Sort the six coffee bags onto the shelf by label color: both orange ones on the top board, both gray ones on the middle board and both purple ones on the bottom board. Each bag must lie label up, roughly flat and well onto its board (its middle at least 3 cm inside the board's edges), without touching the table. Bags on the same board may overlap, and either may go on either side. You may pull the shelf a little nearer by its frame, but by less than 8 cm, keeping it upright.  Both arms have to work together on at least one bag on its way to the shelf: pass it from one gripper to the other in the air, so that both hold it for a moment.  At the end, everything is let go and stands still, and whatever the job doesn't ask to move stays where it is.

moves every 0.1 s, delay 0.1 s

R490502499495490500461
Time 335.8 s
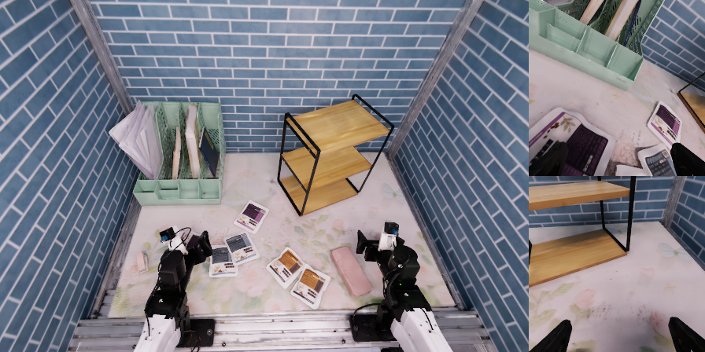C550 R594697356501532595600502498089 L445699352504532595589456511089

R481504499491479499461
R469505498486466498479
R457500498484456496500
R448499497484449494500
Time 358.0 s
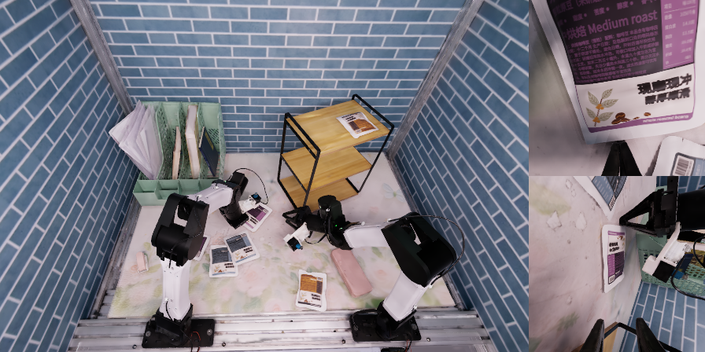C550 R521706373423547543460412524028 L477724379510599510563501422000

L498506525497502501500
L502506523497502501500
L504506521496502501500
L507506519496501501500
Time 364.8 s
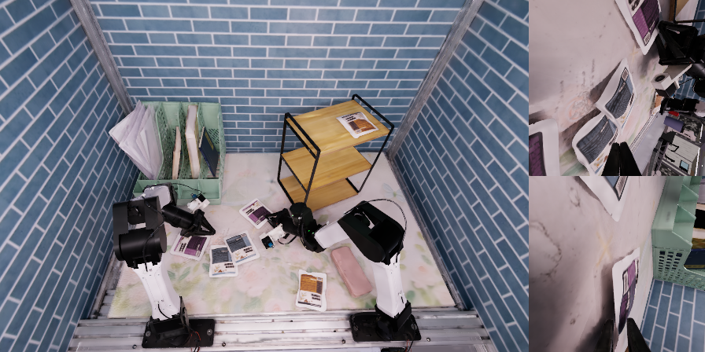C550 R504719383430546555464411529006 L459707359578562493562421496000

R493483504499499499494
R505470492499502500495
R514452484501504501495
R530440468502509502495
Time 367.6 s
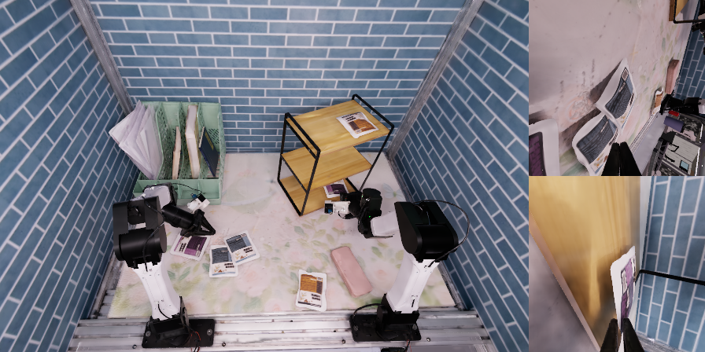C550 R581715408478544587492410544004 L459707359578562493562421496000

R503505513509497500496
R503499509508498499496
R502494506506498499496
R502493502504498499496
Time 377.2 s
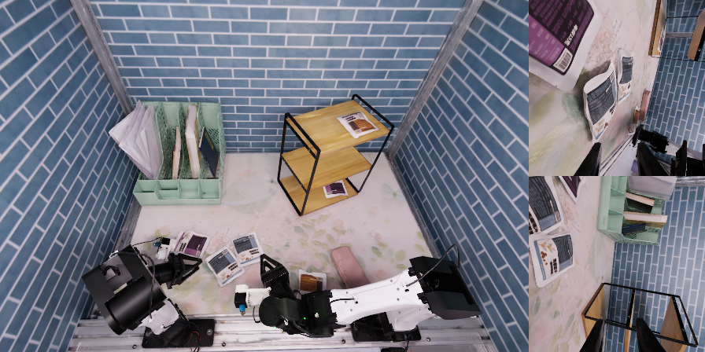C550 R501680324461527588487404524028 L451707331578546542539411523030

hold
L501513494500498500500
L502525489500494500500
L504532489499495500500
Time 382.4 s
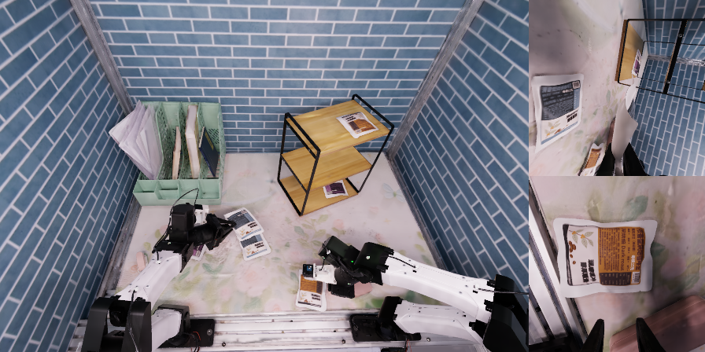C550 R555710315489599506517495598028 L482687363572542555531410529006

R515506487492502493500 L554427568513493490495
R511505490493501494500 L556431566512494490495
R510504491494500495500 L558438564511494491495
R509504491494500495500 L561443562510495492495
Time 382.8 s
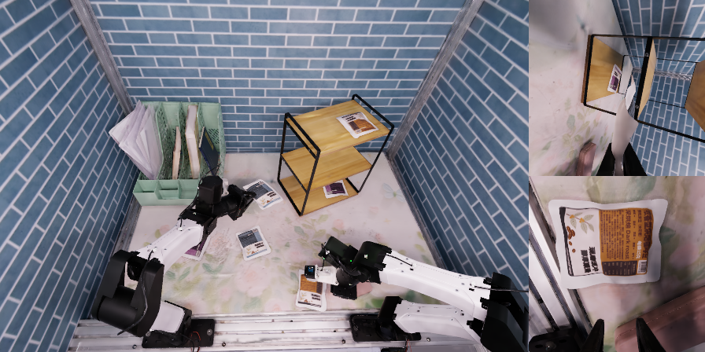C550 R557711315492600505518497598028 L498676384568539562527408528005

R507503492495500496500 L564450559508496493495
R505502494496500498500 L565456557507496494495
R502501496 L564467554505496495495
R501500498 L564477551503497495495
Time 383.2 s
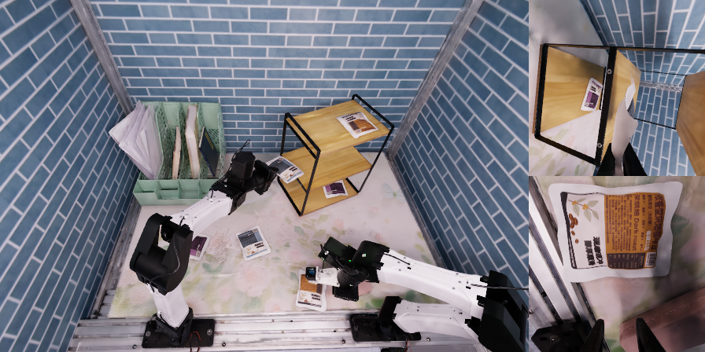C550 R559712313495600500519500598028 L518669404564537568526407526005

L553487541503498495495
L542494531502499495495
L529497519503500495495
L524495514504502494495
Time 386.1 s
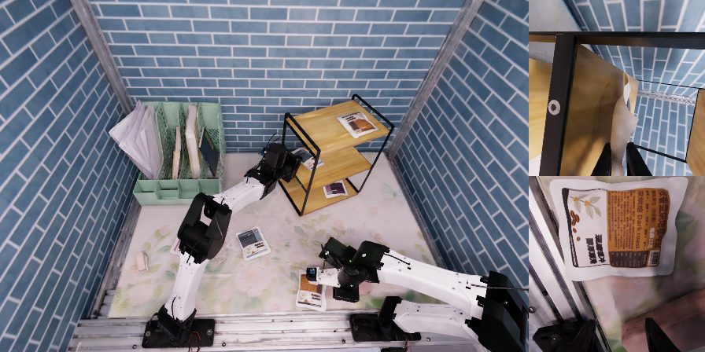C550 R560715312496600499519502598063 L536675418563534570522406525029

R498532504 L482499482
R494523506502499502500 L469493468
R493518506503499503500 L461482458
R488512506502499502500 L456490449499503501500
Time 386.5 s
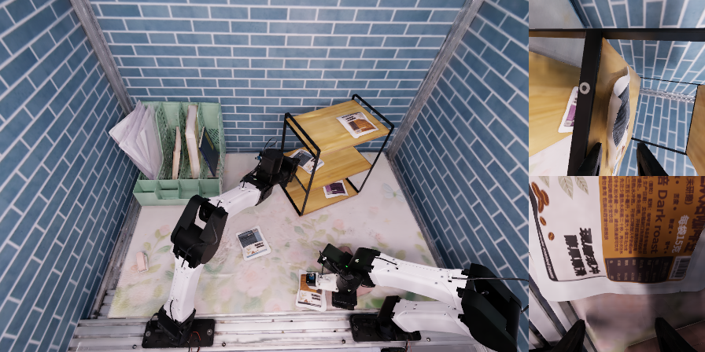C550 R561723312497600499519502598064 L530677410563535570523406527029

R484510506 L452498446500505501500
R475506511501495501500 L451512443500508501500
R466505517501491502500 L454522441499510502500
R460504520501487503500 L457525440500512502500
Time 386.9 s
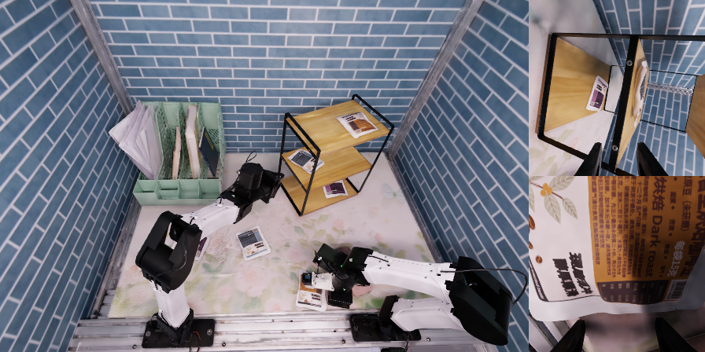C550 R557724315500600499517501599064 L513681392564539566526408529029

R457504520501484504500 L459524439500513502500
R458504517501482505500 L460524439501513502500
R458504515500481504500 L461525439501513502500
R458503513500481504500 L461528438501514502500
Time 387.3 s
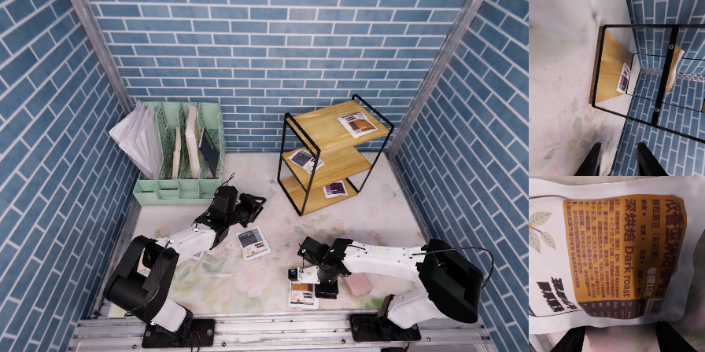C550 R548724320498600500506500600064 L498690373568543559531410530029

R500500500500500500500 L500500500500500500500
R500500500500500500500 L500500500500500500500
R516501491500503500500 L506495506
R512501493 L493504492
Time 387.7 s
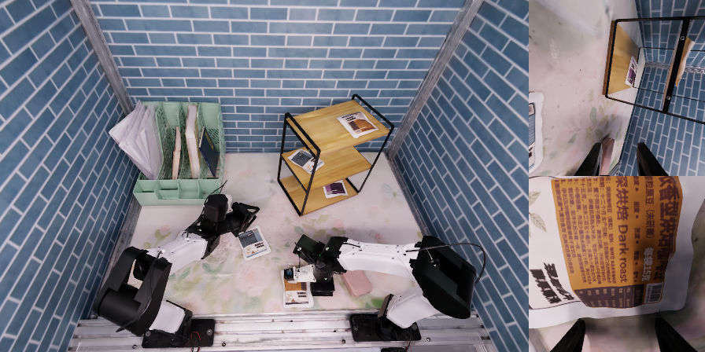C550 R547724320499600500501500600064 L496692370570542558532409528029

R505500497 L494506493
R502501499 L496504494
R502501499 L496504494
R502501499 L496504494
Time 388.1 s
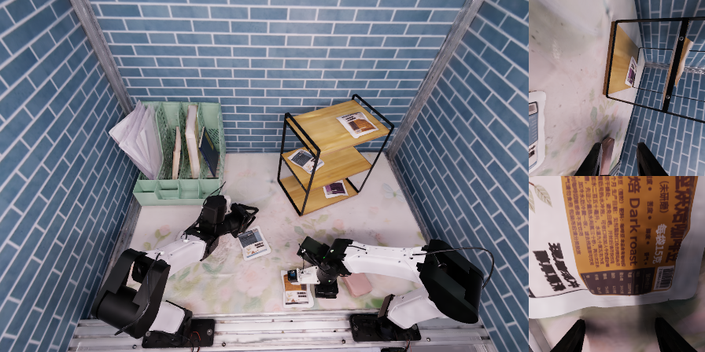C550 R548724320498600500501500600064 L495692370569543558532410529029

R502501499 L497503495
R502501498 L498502497
R502501498 L499502498
R502500499 L500503498
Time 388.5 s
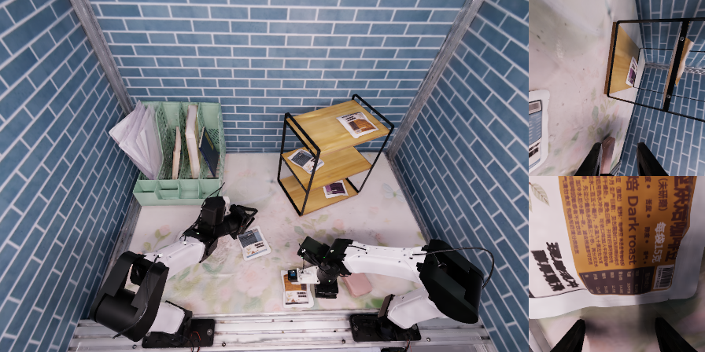C550 R548724320498600500503500600064 L494692369569543558532410529029

L500502498
L501501498
hold
hold
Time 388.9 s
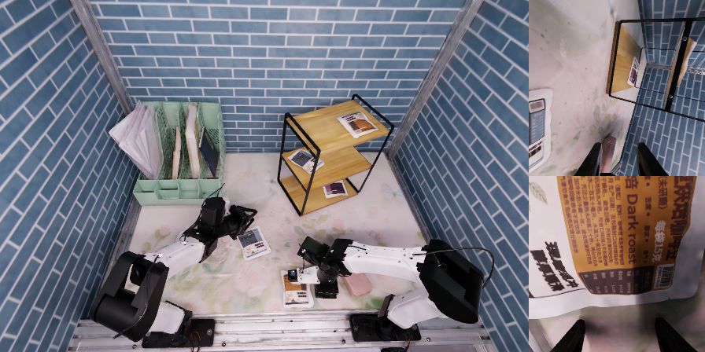C550 R548724320499600500503500600064 L494693369569544558532410530029

hold
hold
hold
hold
hold
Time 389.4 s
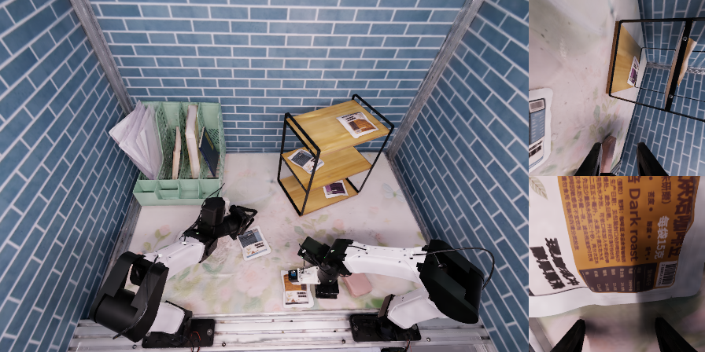C550 R549724319499600500503500600064 L494693369569544558532410530029

hold
R496475496500497503500
R493449491500494505500
R492466492500494505500
R492496494499495503500
R501526492496496498500
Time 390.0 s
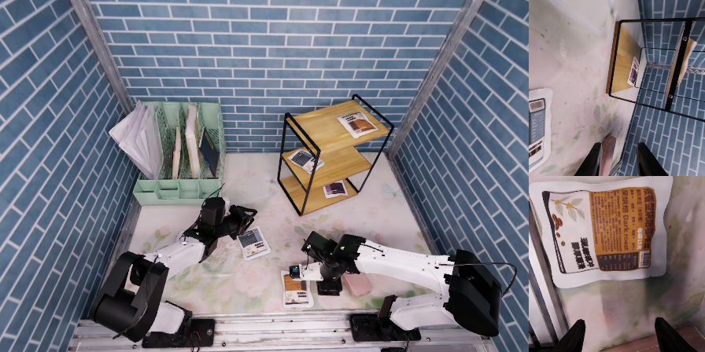C550 R547714319493600502501498600064 L494693369569544558532410530029

R501534494497497497500
R494525500500497501500
R488518503501497504500
R482512504501497504500
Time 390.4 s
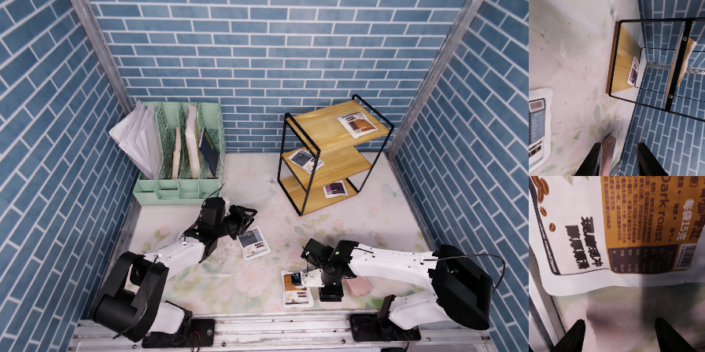C550 R550723317498600498500502600064 L494693369569544558532410530029

R478510502501497503500
R468506505501493503500
R459504509500489503500
R454503511500486504500
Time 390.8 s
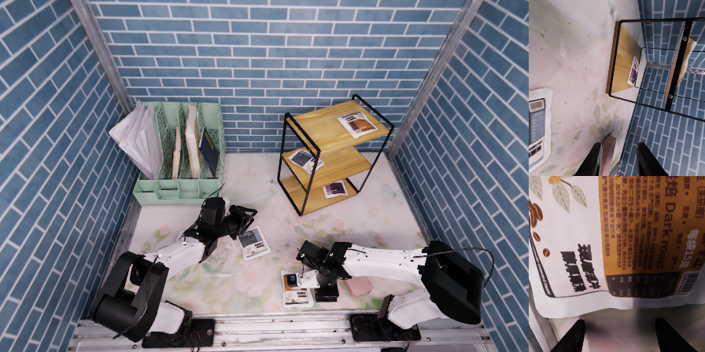C550 R545724318499600499496501600064 L494693369569544558532410530029

R454503511500484504500
R500500500500500500500
R500500500500500500500
R518501492
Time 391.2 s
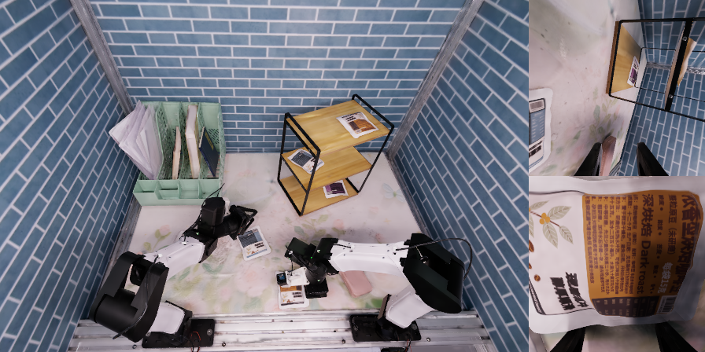C550 R542724319498600500493500600064 L494693369569544558532410530029

R509501495
R503501499
hold
hold
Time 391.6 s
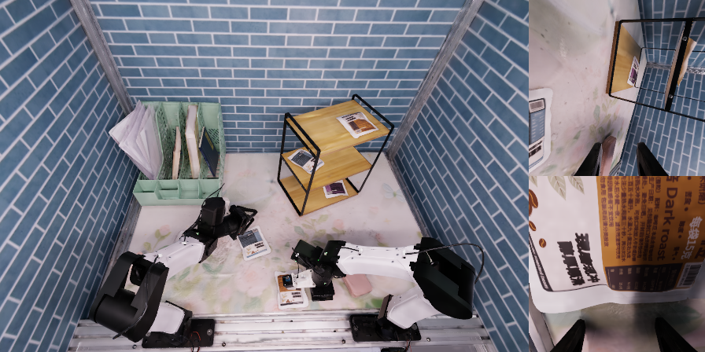C550 R544724318499600499493501600064 L494693369569544558532410530029

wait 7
R499489499498512507466
R499478499495524514466
R498473498490540522481
R497476495485549527500
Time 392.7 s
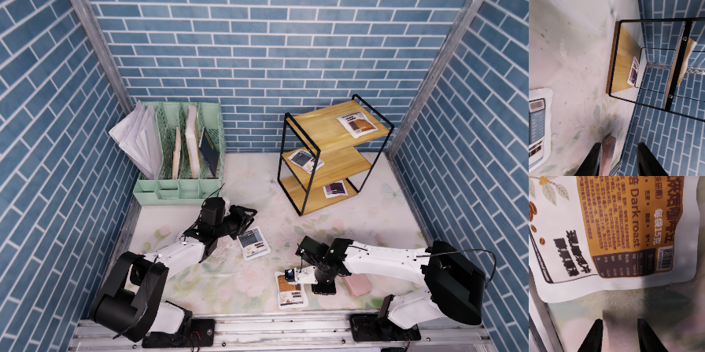C550 R545719319487599499512503599031 L494693369569544558532410530029

R496483491478553529500
R493485490474554531500
R487484494471554533500
R483482497470553535500
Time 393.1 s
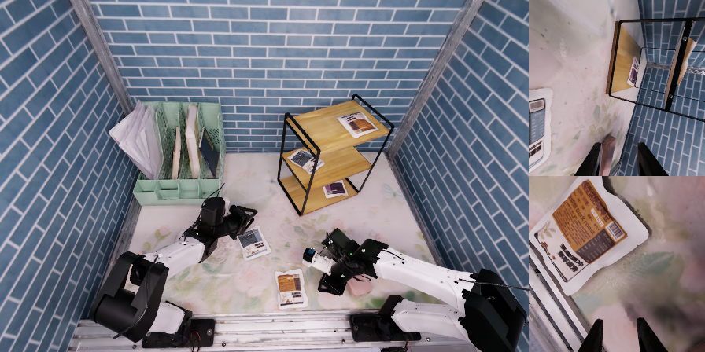C550 R548715317459591494559532574030 L494693369569544558532410530029

R482481498467550537500
R482479499465547538500
R483478501468538535500
R484478502472530532500
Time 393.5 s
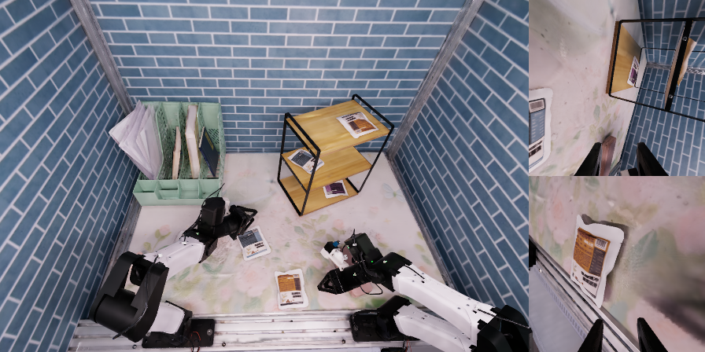C550 R547713315430572498570569520030 L494693369569544558532410530029

R485481503483518523500
R487485504491509516500
R489487505497502510500
R492490505500500507500
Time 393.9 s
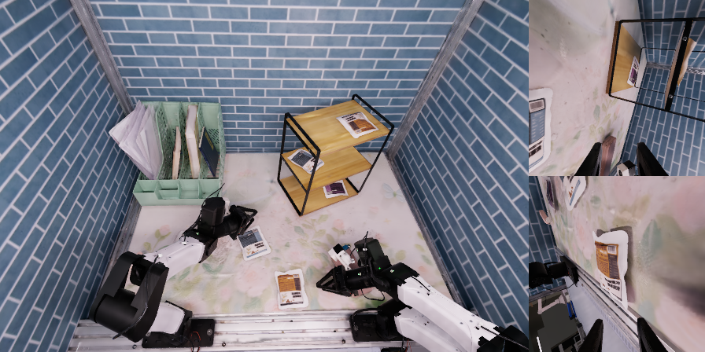C550 R545710315419559500559581497030 L494693369569544558532410530029

R494492505502500505500
R495493505503499504500
R496495504503499503500
R497497503502499502500
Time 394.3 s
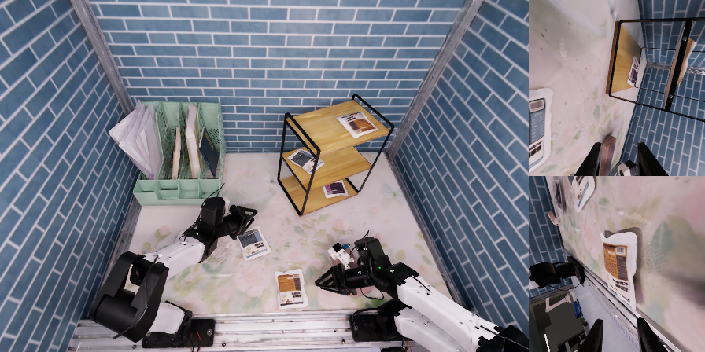C550 R544708316417556500556583497030 L494693369569544558532410530029

R498498502
hold
hold
hold
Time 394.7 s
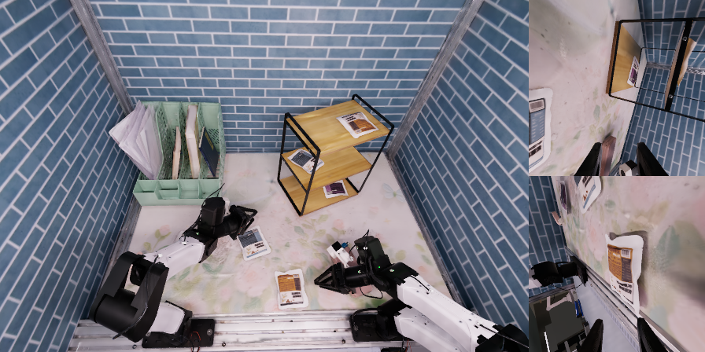C550 R544708316417555500555583499030 L494693369569544558532410530029

hold
R498513499
R496526499500500499500
R495532499
R494528502
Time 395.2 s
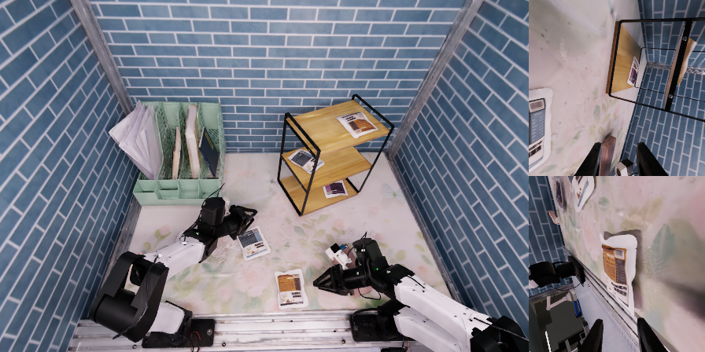C550 R543715314417556496556582495030 L494693369569544558532410530029

R493518509506501500500
R492512511508502501500
R492510511507502501500
R492509509506502500500
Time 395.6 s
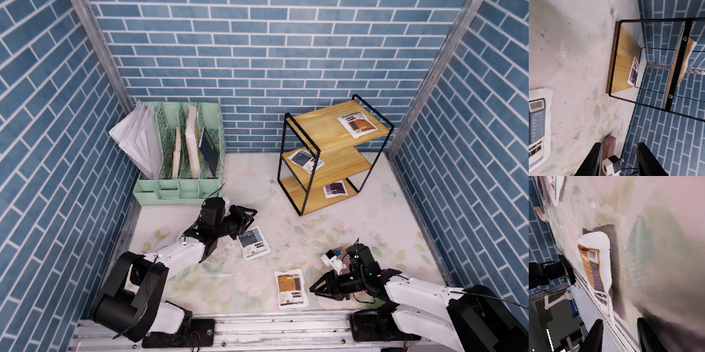C550 R541721314417556496556582496030 L494693369569544558532410530029

R490506509505502500500
R489507506503503499500
R484507505502504498500
R480506504501504497500
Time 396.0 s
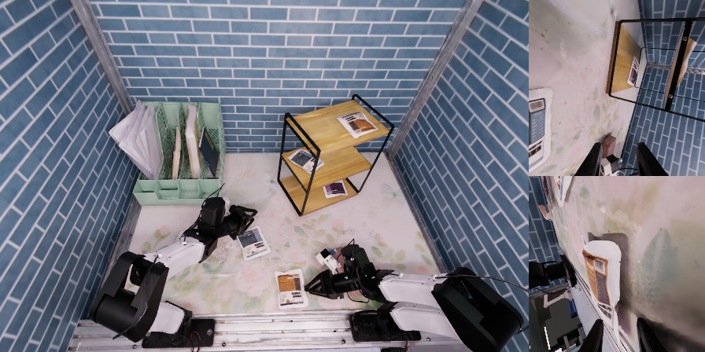C550 R536721315416554496554584500030 L494693369569544558532410530029

R478506505501505496500
R478504508500506496500
R486505511501508496500
R494505512501508496500
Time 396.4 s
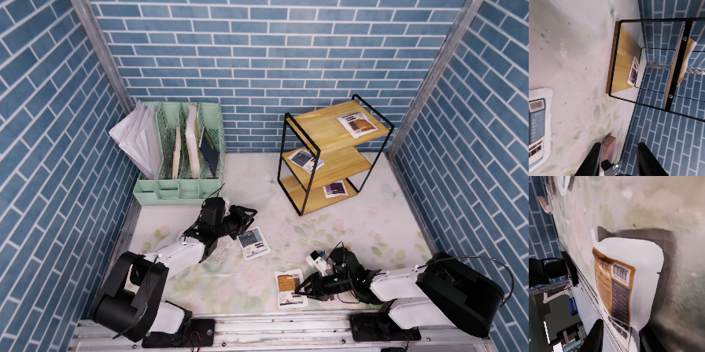C550 R528721313416554494554584501030 L494693369569544558532410530029

R500505511501507496500
R502505509501506496500
R502505508501505496500
R502505508501504497500
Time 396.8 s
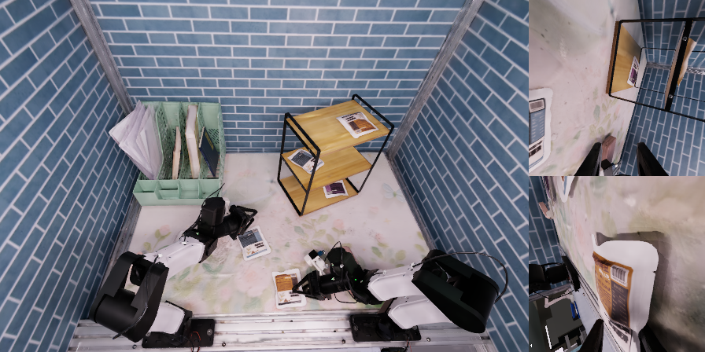C550 R528721314416554496554584499030 L494693369569544558532410530029

R502505506501504497500
R502505504501503497500
R503505502500502497500
R503505501
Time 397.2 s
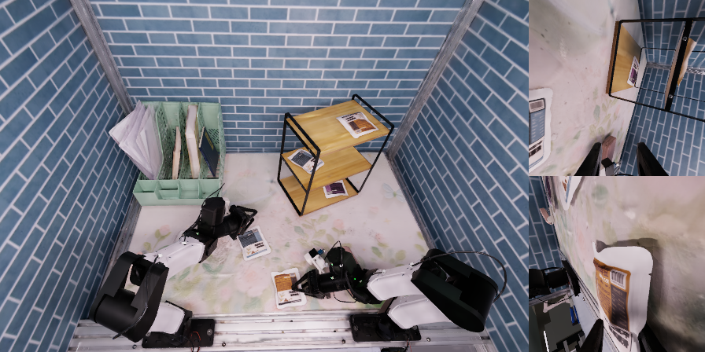C550 R527721316416555499555584499030 L494693369569544558532410530029

R504505499
R503505498
R503505498
R503504498
R503504498
R503504498
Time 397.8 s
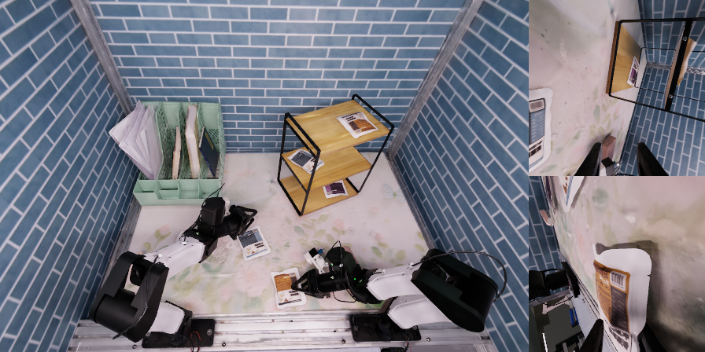C550 R527721316416555500555584499030 L494693369569544558532410530029

R503504498
R500501498499500498470 L488510483500503501500
R497498498499500498470 L477520466499507501500
R492485499500499501487 L465530447499511502500
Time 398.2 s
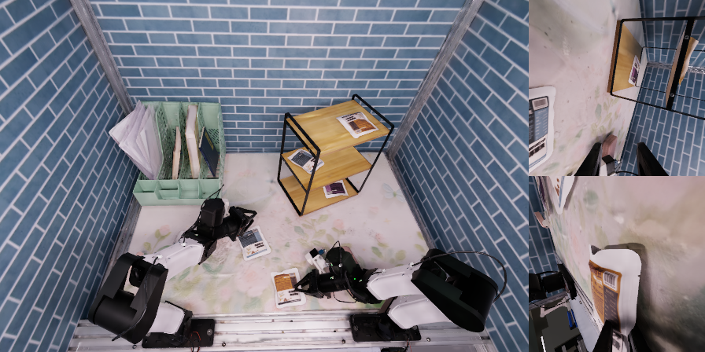C550 R527720317417555501555583501009 L491696364569545557533411531029

R495483496497500499492 L462532439500515503500
R500465499497502502492 L469529442500517503500
R504448503498504506492 L477526447500517502500
R510428514499509511492 L491517463499515501500
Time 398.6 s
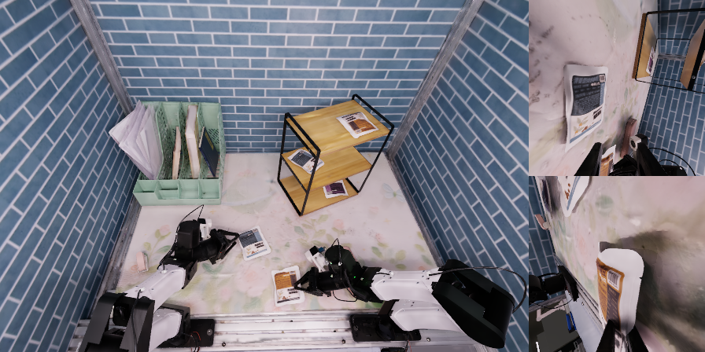C550 R528715317419559504559581498008 L478704349572546552537411527029

R515417522499513513492 L500511475499512500500
R521416525499517514492 L505505486499509500500
R523417524498517514492 L505503491499506500500
R524419524499518514492 L504503493498504500500
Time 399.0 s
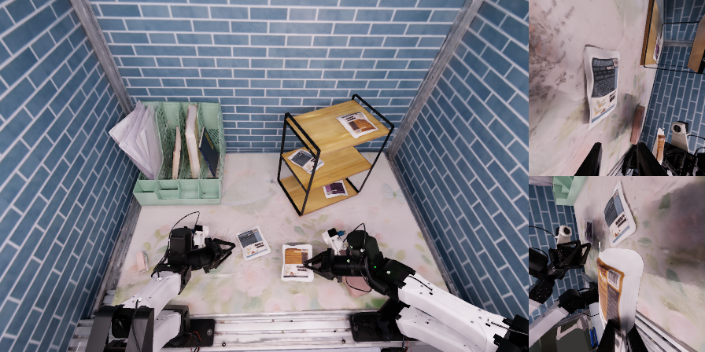C550 R536690329417550526549587489008 L477706344575546547540411524029

R524417527500519515492 L503503494498503499500
R523414529504520515492 L502502495498502499500
R524412533506521515492 L501502497
R525410536509522515492 L501502498
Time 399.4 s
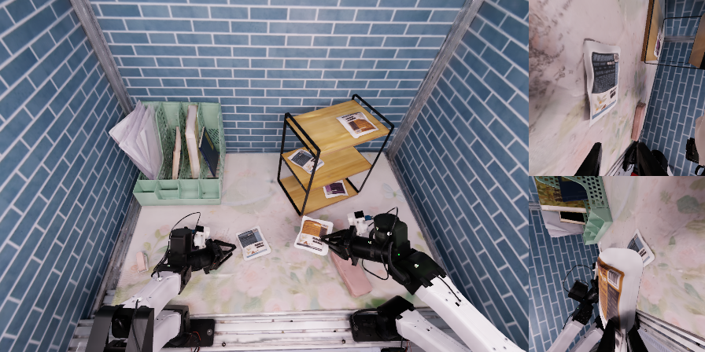C550 R546669340424544547537590476008 L477707343576546545540411524029

R526408539511524514492
R525410542512524513492
R525411545512524511492
R525411550512524510492
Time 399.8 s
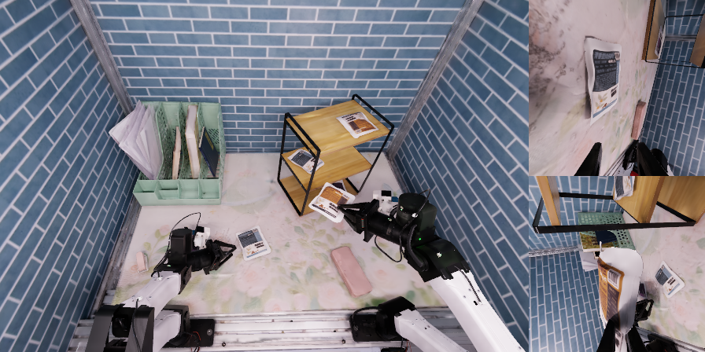C550 R555647354437535570523594473008 L477707343576547544540412525029

R525411553513524509492
R521416558511522507492
R518421562509520505492
R506437568504513502492
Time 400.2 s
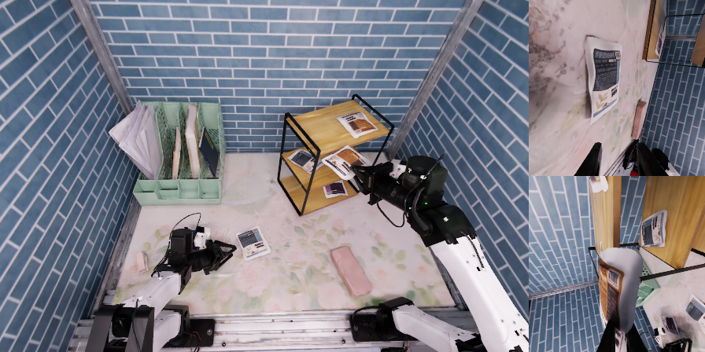C550 R562628374457534584515594470008 L477707342577547544540412525029

R496453571500507500492
R484479570494499498492
R477499566490493497492
R478509549491491497492
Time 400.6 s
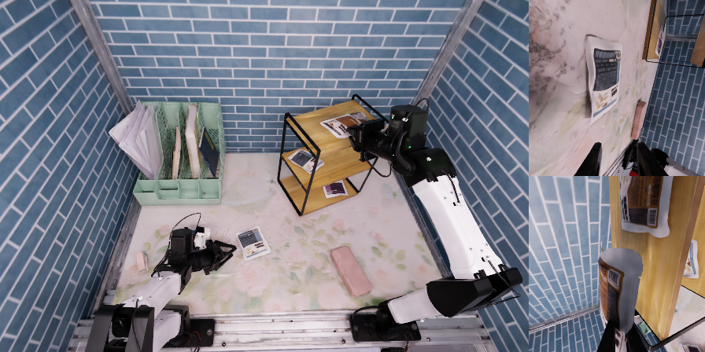C550 R559623400466544583517590459008 L477707342577547544539412525029

R480511534494490498492
R484507517498490500492
R486499511503491502492
R487497508506492504492
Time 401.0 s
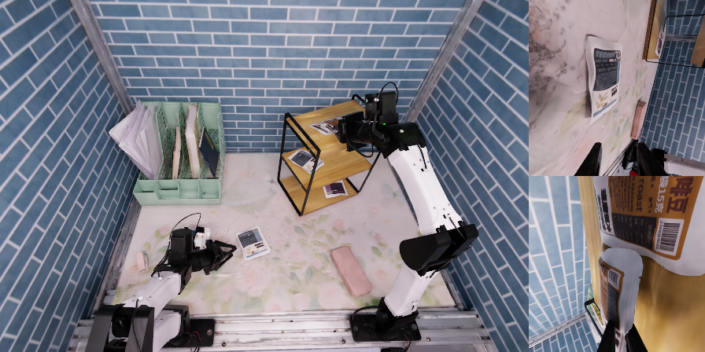C550 R556633410466557575524582449008 L477707342577547544539412525029

R488504508506493505492
R488503506505493505492
R490500502503494505492
R490499500501494505492
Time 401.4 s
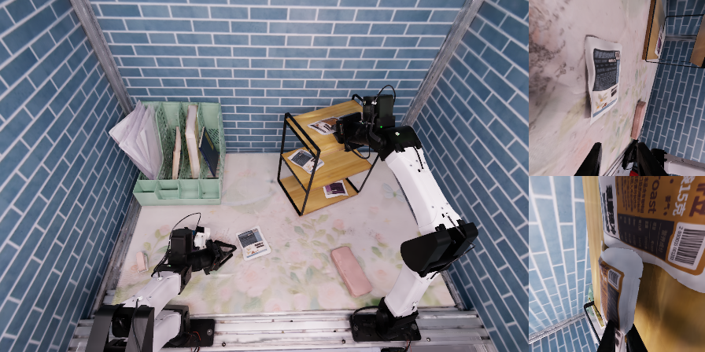C550 R555634412465553577525585453008 L477707342577547544539412525029

R491499499501494505492
R491499499501494505492
R491498499501494505492
R491498497500495504492
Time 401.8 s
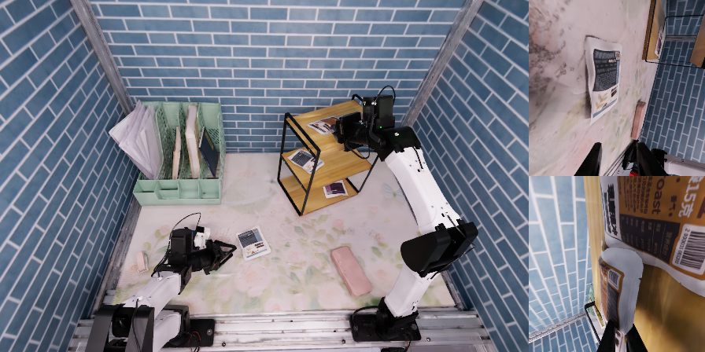C550 R555634412464552577524585454008 L477707343576547544539412525029

R492498496500495503492
R492499496500496503492
R494499497500497502492
R495498497
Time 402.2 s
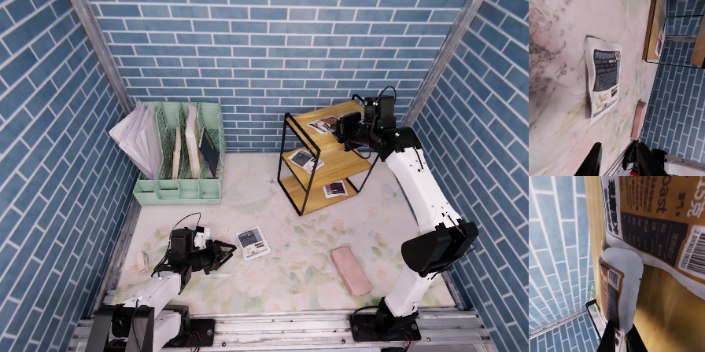C550 R554634412461551577523586455008 L477707343576547545539412525029

R497498497
R498499498
R499499498
hold
